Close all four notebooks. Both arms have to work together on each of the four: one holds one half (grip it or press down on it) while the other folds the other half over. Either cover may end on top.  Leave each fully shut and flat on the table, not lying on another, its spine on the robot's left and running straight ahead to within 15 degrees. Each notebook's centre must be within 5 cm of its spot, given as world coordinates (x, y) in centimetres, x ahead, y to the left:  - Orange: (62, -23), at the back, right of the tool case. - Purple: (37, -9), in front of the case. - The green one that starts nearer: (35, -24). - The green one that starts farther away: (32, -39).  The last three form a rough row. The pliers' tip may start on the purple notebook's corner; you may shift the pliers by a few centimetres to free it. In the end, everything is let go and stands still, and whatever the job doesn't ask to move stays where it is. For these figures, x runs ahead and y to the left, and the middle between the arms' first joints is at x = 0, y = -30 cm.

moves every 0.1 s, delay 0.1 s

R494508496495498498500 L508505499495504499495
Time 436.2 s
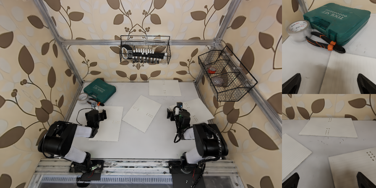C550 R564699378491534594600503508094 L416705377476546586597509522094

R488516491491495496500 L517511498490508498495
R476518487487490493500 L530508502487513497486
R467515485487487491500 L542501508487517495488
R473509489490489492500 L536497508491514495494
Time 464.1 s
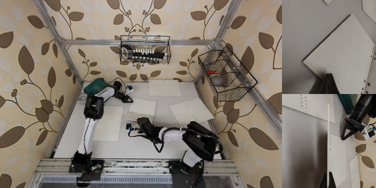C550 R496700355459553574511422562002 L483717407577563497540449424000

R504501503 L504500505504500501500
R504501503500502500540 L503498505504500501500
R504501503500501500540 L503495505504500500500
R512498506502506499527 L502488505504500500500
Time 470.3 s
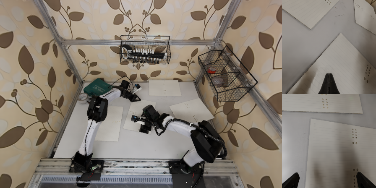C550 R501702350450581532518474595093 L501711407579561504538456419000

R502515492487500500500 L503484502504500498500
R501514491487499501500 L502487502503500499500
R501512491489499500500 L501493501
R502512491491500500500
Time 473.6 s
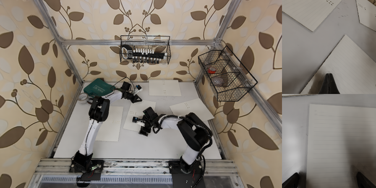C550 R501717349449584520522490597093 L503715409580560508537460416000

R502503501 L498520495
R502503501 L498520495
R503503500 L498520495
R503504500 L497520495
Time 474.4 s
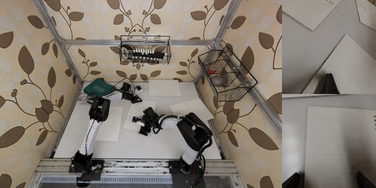C550 R501717350448583521522489597093 L503717409581558508536461415000

R504504498 L496514496497500502500
R503503498 L496514496497499503500
R503503498 L496513496497499503500
R503503498 L497512496497499503500
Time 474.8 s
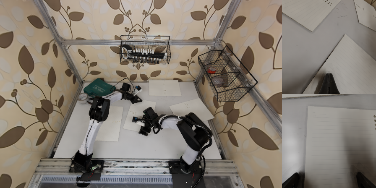C550 R501717350448583521522489597093 L503717409582556507535460415000

R504503499 L496512497497499504500
R504503499 L496512497497499504500
R504503498 L496512497497499504500
R503504498 L496512497497499504500
R503503498 L496512497497498504500
R504503498 L496512497497498504500
R504503498 L496512497497498504500
R504504498 L496512497497498504500
R503504498 L496512497497498504500
R502502502 L496511498497498504500
R502500507 L496511500497498504500
R502500510 L496511500497498504500
R502500512 L496511500497498504500
R503500514 L496511500497498504500
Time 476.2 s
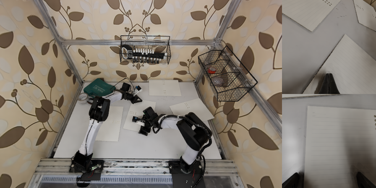C550 R501717350448583521522490597093 L503717409582556507534461415000

R503499515 L496511500497498504500
R503499513 L496511500497498504500
R503499513 L496511500497498504500
R504498515503500498500 L496511500497498504500
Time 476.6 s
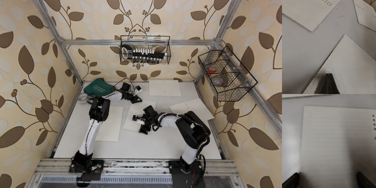C550 R501718352448583519522492597093 L503717409582556507534460415000

R504497515503501498500 L496511500497498504500
R504496514504501498500 L496511500497498504500
R504495514504501498500 L497511501497498504500
R504494514504501498500 L497511502497498504500
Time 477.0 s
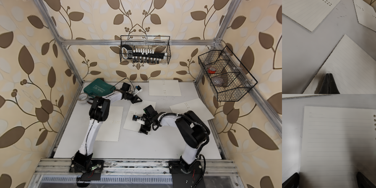C550 R501718352448583518521493597093 L504717410582556507534460415000

R504494514504501498500 L497511503498498504500
R503493513504501498500 L496511503498498504500
R502492513504501498500 L496511503498498504500
R502492513504501498500 L496511504498498504500
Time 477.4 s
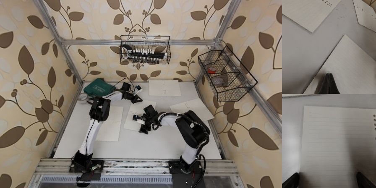C550 R501718352448584518521492597093 L504717410583556506533460415000

R502492512504501498500 L496511503498498504500
R501492512504501499500 L496511503498498505500
R501492512503501499500 L496511502498498505500
R501492512503501499500 L496511502498498505500
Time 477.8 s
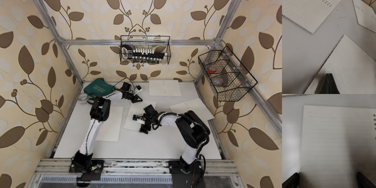C550 R502718353449584518521492597093 L504717411583556505533459415000

R500492511503501500500 L495511501499497504500
R498492510503501501500 L495511500498497504500
R496492509504500502500 L495512500498497505500
R495493508503500503500 L495511499497497505500
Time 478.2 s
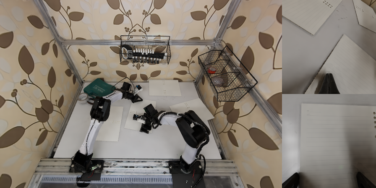C550 R503717353452586518521491597093 L504717411583555506533460414000

R495493508503500503500 L494511499497498505500
R495493508503501503500 L494511499497497505500
R495493507503501503500 L494511498497498505500
R495494506503500503500 L495511497497498504500
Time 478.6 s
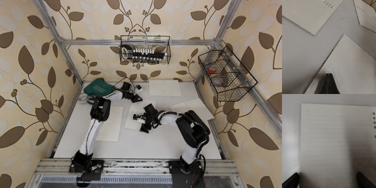C550 R503717354452586518521491597093 L504717412583556507533461414000

R495494506503500503500 L495511497496498504500
R495494506503500503500 L495511497496498504500
R496495505502501503500 L495511497496498504500
R496495504502500502500 L495511496496498504500
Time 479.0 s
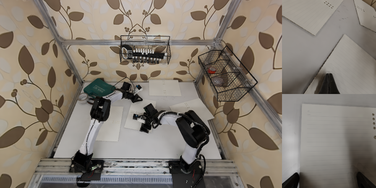C550 R503717354451585519521490597093 L504717412583556507534461414000

R497496504 L495511495496498504500
R499497503 L495511495495498504500
R500499502 L495511494495499504500
L495511493494499503500
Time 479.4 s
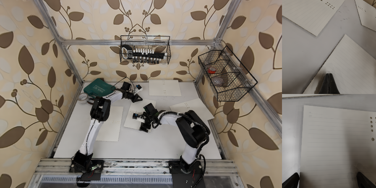C550 R502716355450584520521489597094 L504717413582556509534463414000

L495511493494499503500
R501499500 L496511493494499503500
R501498500 L496511493494499503500
R501497500 L496511494494499503500
R501496500 L496511494494499503500
R501494500501501499500 L496511494494499503500
R501493499502501499500 L496511493494499503500
R502487499504500499500 L496511493494499503500
R502481500506500498500 L496511493494499503500
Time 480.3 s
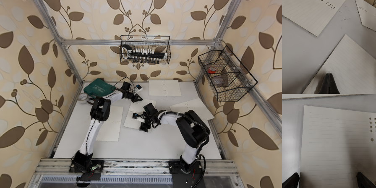C550 R501715356449584521521489597094 L504717413582556509535463414000

R503475501508500497500 L496511493494499503500
R503474501510500496500 L496511493494499503500
R504475502511500495500 L496511493494499503500
R505477502513500493500 L496511492494500503500
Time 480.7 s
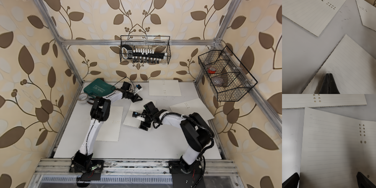C550 R501708357448581527522482596094 L504717413582557509535463414000

R505479502513500492500 L496511492493500503500
R506481501513500492500 L497511492493500503500
R507483501514500491500 L497511491494500502500
R507487499514500491500 L497511491494500502500
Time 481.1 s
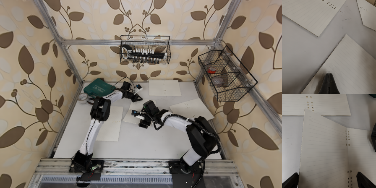C550 R501699360450577539522468592094 L504717414582557509535463414000

R507492496514500490500 L496511491494500502500
R507498490511498490500 L496511491494500502500
R506506483506497490500 L496511491494500502500
R506517478504496490480 L497511491494500502500
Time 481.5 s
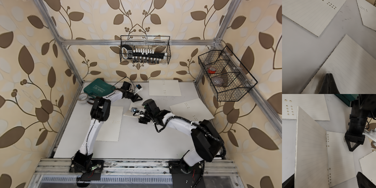C550 R502690366455568558526448581094 L504717414582557509535463414000

R505525475504495489480 L497511491494500502500
R504530474505495489469 L497511491494500502500
R504529475506495489479 L497511491494500502500
R503526477507496490469 L497511491494500502500
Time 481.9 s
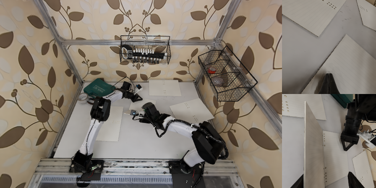C550 R502691365458563566523438575060 L504717414582557509535463414000

R503524479508496490479 L496511491494500502500
R503521480504496492489 L496511491494500502500
R503519482500496493500 L496511491494500502500
R503519482497496493500 L497511491494500502500
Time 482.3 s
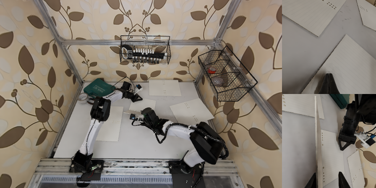C550 R502692364460555573522428566034 L504717414582557509535463414000

R503521480495495493500 L497511491494500502500
R503524478493495493500 L497511491494500502500
R502526477492494493500 L497511491494500502500
R503524480492495493500 L497511491494500502500
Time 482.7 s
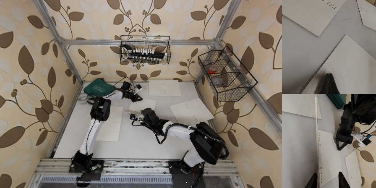C550 R502692364460554574521427565034 L504717414582557509535463414000

R503518485494496494500 L497511491494500502500
R503512490495498496500 L496511491494500502500
R502508494497498497500 L496511491494500502500
R501504497 L496511491494500502500
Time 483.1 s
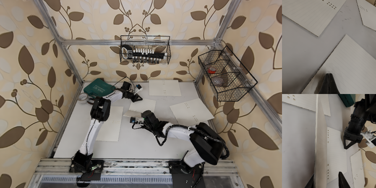C550 R503696360461559571516429568034 L504717414582557509535463414000

R500502499 L497511491494500502500
L497511491494500502500
L497511491494500502500
L497511491494500502500
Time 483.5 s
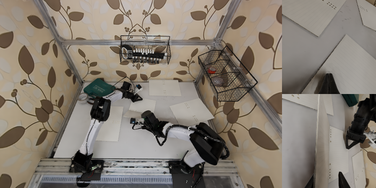C550 R503697360461561569514429569034 L504717414582557509535463414000

R500499501500501501467 L497511491494500502500
R500499501500501501467 L497511491494500502500
R500499501500501501487 L496511491494500502500
L496511491494500502500
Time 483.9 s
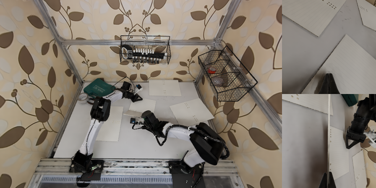C550 R503697360461561569516430570002 L504717414582557509535463414000

L497511491494500502500
L497511491494500502500
R502505496494499498499 L497511491494500502500
R504511491486498497499 L496511491494500502500
R505508493479498499499 L497511491494500502500
R505505493472498500499 L497511491494500502500
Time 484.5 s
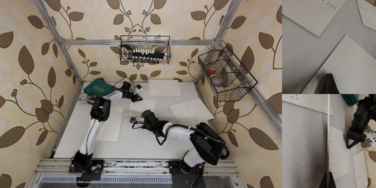C550 R503697360461562568517432572002 L504717414582557509535463414000

R505503494468497502499 L497511491494500502500
R504502495465497503499 L496511492494500502500
R505504497464497504499 L496511492494499503500
R505503498464497505499 L496511492494499503500
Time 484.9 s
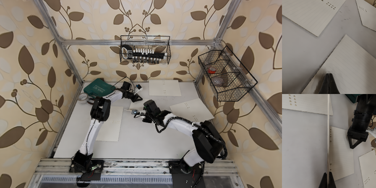C550 R504692365458573553520450584002 L504717413582557509535463414000

R505504499464498505499 L496511492494499503500
R505503499464498505499 L496511493494499503500
R506503500464499505499 L496511492494499503500
R507503500464499506499 L496511493495499503500
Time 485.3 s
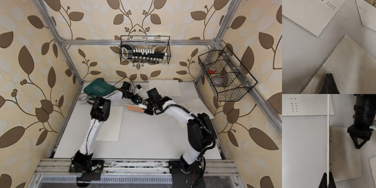C550 R506689372453582533522475594002 L504717413582557509535463414000

R507503500464499506499 L496511493495499503500
R508503500464500506499 L495511493495499503500
R508503503467500506499 L495511493495499503500
R507503506469501505499 L496511493495499503500
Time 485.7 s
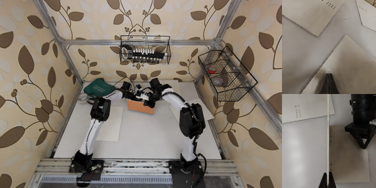C550 R508688380448584511523501597002 L504717413582557509535463414000

R506504508476501504499 L495505490492499504500
R505504510482501503499 L493498488489500505500
R504503506489501502499 L487485489490500505500
R503502506494501501499 L483472490492501503500
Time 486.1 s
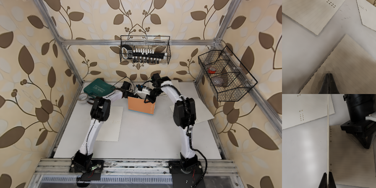C550 R509688386444583496524521595002 L503717412581559507536460416000

R503502504496501501499 L486470491495502501500
R503502504496501501499 L479460493498502500500
R503502504496501501499 L473450495502502499500
R502502504496502501499 L470442497506502498500
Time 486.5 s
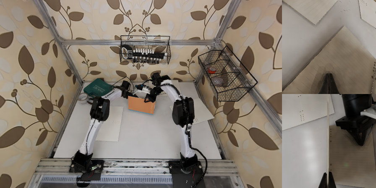C550 R509688387444583494523523594002 L499717409578563500537455419000

R502502504495503501499 L467435496510502498500
R502502504495503502499 L468427496514504496500
R502503504495503501499 L482427500516504494500
R502505502494503501499 L497430507517504491500
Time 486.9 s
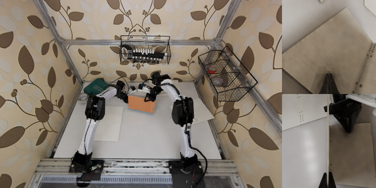C550 R509688388444582495523522595002 L486715404572569497542453422000

R501506501493504501499 L497427506519505491500
R499506503492507502499 L488424502519506492500
R499505503492507502499 L491424503519506491500
R499505503492506502499 L497426509519504490500
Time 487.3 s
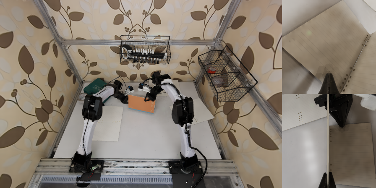C550 R509687389443582495525523594002 L481712401570571496541455420000

R497504507492508503499 L493426505520505490500
R496504510491510503499 L486427498519506491500
R496504507491509503499 L488429501518505491500
R495504510491512504499 L482425502521505492500
